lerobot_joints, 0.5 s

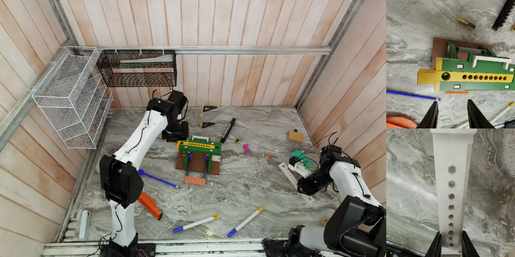R joints -26 77 52 -61 -6 -53, 207 -385 78, 10 9 -99, 46 -89 -3, 24. L joints -25 113 116 -78 6 -25, 383 109 194, 19 -20 -96, -4 -98 20, 37. Camera -123 71 887, 63 -2 -78, -2 -100 0
{"right_j1.pos": -26.1, "right_j2.pos": 76.6, "right_j3.pos": 51.7, "right_j4.pos": -61.4, "right_j5.pos": -6.4, "right_j6.pos": -53.3, "right_grip.pos": 26, "left_j1.pos": -25.1, "left_j2.pos": 113.0, "left_j3.pos": 116.1, "left_j4.pos": -78.0, "left_j5.pos": 6.1, "left_j6.pos": -24.7, "left_grip.pos": 39}

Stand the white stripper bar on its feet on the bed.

{"right_j1.pos": -5.1, "right_j2.pos": 60.0, "right_j3.pos": 45.0, "right_j4.pos": -29.0, "right_j5.pos": -23.1, "right_j6.pos": -41.8, "right_grip.pos": 0, "left_j1.pos": -23.7, "left_j2.pos": 110.5, "left_j3.pos": 119.8, "left_j4.pos": -86.2, "left_j5.pos": 40.0, "left_j6.pos": -55.6, "left_grip.pos": 45}
